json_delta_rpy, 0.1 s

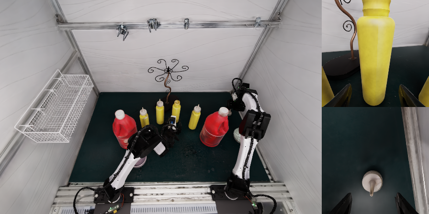R 522 -474 62, 29 -6 -95, -23 -97 0, 65. L 423 -39 81, 96 -28 1, -28 -96 1, 71. Camera -134 61 880, 64 -1 -76, -2 -100 0

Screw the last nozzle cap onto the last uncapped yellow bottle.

{"right": {"position": {"x": 0.3, "y": 0.7, "z": -8.6}, "rotation": {"roll": 0.0, "pitch": 0.2, "yaw": 0.0}, "grip": 0.59}, "left": {"position": {"x": 8.5, "y": -1.4, "z": 0.3}, "rotation": {"roll": 0.1, "pitch": 0.0, "yaw": 0.0}, "grip": 0.77}}
